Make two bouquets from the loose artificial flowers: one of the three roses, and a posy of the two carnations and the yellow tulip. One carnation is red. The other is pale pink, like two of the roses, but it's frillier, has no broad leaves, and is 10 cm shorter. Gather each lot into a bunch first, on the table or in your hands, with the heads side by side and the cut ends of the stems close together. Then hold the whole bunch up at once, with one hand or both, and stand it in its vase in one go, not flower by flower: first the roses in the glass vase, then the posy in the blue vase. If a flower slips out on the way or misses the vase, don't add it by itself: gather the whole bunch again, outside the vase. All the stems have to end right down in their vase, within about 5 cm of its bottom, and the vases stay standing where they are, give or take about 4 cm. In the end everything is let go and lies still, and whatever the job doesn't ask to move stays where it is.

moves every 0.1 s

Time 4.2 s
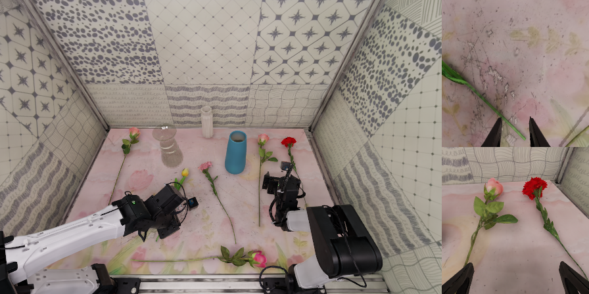C551 R566684361518539590598497482094 L464681309518595526545516412031

L505495468490512510500
L508494464489514511500
L507493470491512509500
L508493466490514509500
L505493464489514510500
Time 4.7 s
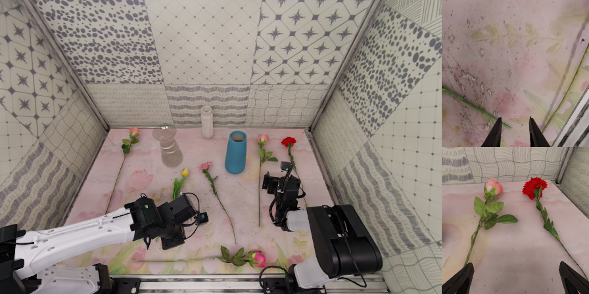C551 R566684361518539590598497482094 L468680298511598515528511405031

L504493468490512509500
L505494468491512509500
L501495471492510509500
L501496473492510508500
L500496476493508507500
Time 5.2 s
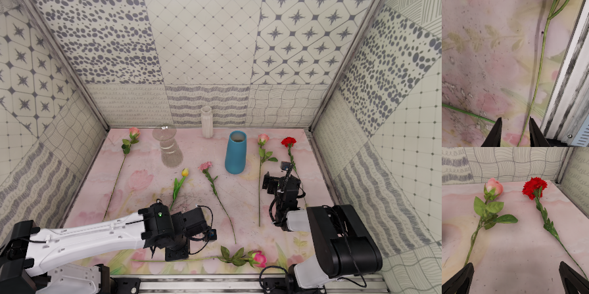C551 R566684361518539590598497482094 L473679288505600507513506401031

L497499481494506506500
L497501485494505505500
L497503487495504505500
L497504488495504505500
L497504487496504504500
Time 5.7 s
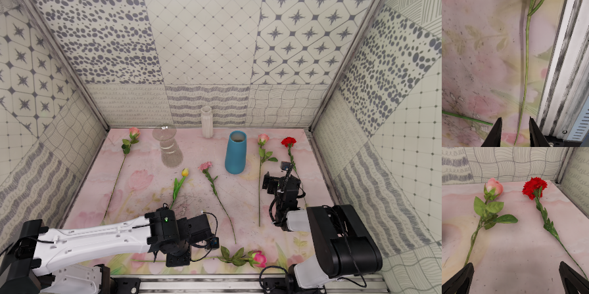C551 R566684361518539590598497482094 L473680284502600503507503400031

L497504488496504504500
L497503489496503504500
L496503491496502504500
L495502493497501503500
L495501494497501503500
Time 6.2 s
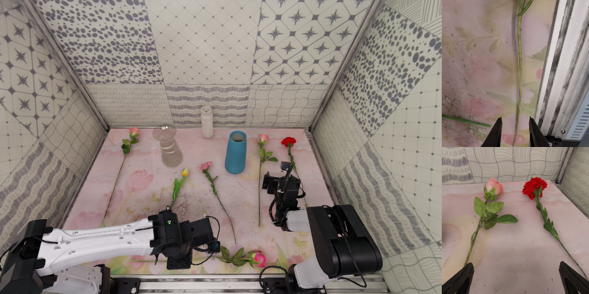C551 R566684361518539590598497482094 L474681283501600502505502400031

L495500494497501503500
L495500494497501503500
L495500495497501503500
L495500496498501503500
L497500498
hold
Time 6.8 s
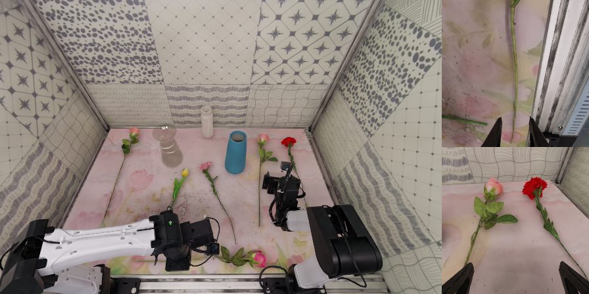C551 R566684361518539590598497482094 L472682281498600500504500400031

hold
L501498501
L502498501
L502498501
L502499501
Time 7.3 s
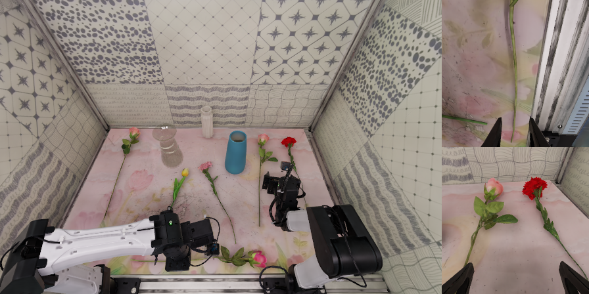C551 R566684361518539590598497482094 L472681281498600499504500400031

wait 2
L501512500
L500524500500499499500
L500537500
L498544500
L502540501
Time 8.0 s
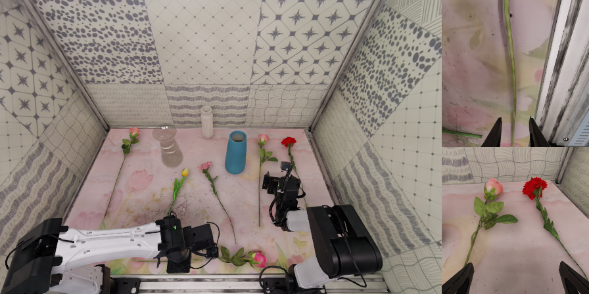C551 R566684361518539590598497482094 L471691281496600499504499400031

L505534502501499497500
L505527502501499496500
L504524501501500496500
L502519501
L501516500
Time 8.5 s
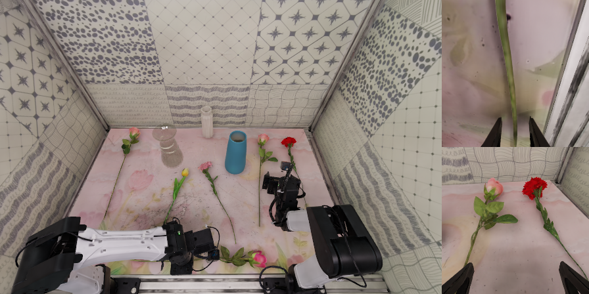C551 R566684361518539590598497482094 L473700281498600500504500400031

L500512500500499499495
L498510500500499500495
L496508500
L495507499
L495507499500499501474
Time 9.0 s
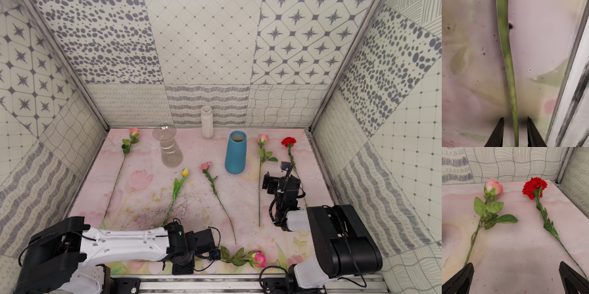C551 R566684361518539590598497482094 L474701281500600500504500400018

L494507499500499501474
L494507499500499501491
L494506499
L495505499
L495505499
L495505499
L495505499
L495505499
L494505499
L494499499
L495493499
L494481498
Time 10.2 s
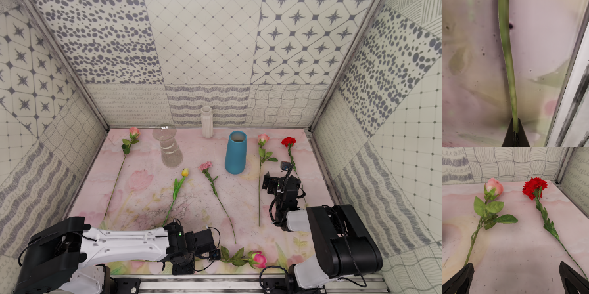C551 R566684361518539590598497482094 L474701281500600500504500400002

L494469499
L494454499
L497443500
L498455500
L495472499
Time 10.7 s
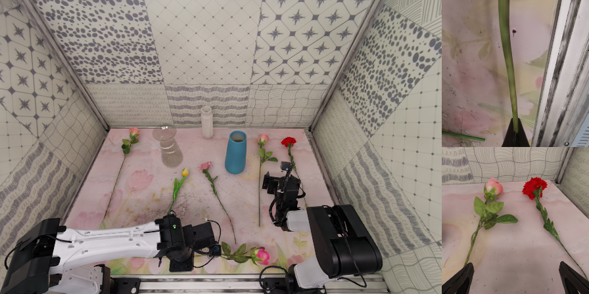C551 R566684361518539590598497482094 L474688281500600500504500400002

L492488498
L494492499
L498492500
L500492501
L501492501
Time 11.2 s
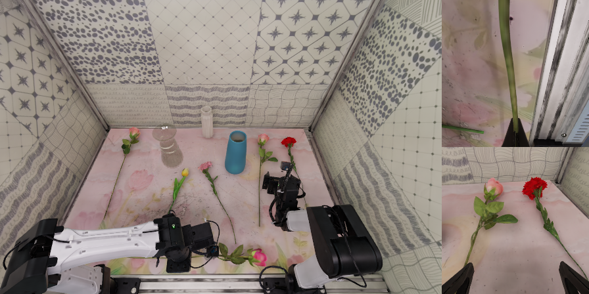C551 R566684361518539590598497482094 L472687281497600499504499400002

L502493501
L503494501
L502497501
hold
hold
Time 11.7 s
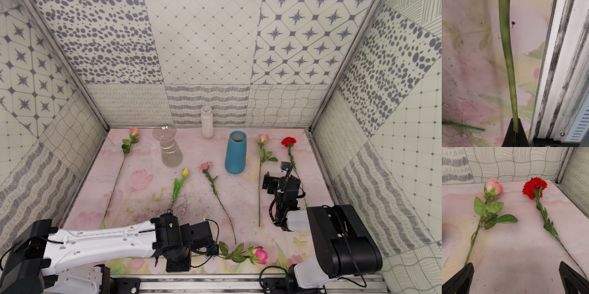C551 R566684361518539590598497482094 L473685281499600500505500400002

hold
R499493502498500501460 L496495511501496500498
R497486504496499502460 L493490521501492500498
R495484506493499503460 L488483531502488499498
R493486506491499504475 L484480537503485499498
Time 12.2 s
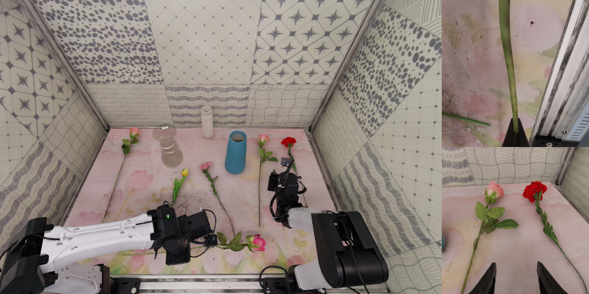C551 R566679363517541590598498482039 L471682287500600500514500401002

R494498502489499504485 L484483530503488500498
R495509498486499504500 L481483528503488500498
R494511497486499504500 L479483529503487500498
R493507499488499505500 L477481532503486500498
R493503500489500505500 L477479534504485499498
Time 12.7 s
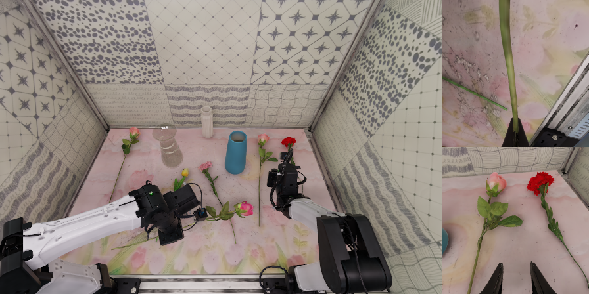C551 R565680364515553583599499483030 L465674300503600504534503406002

R492503500488500505500 L476479533504485499498
R492504499488499505500 L476481531503486499498
R491504499488499505500 L475481531504486499498
R491506498487499505500 L474480531504486499498
R492507498487499505500 L475481529504487499498
